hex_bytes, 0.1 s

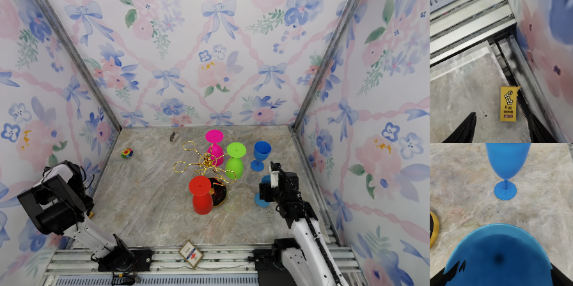R 228 732 362, -6 71 70, 100 1 8, 80. L -593 803 271, -19 89 -40, -89 1 45, 60. Camera 879, -1 77 64, 100 1 0

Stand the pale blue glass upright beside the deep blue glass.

7FA8018067FF80C8003D57B081785A8057C18065B2
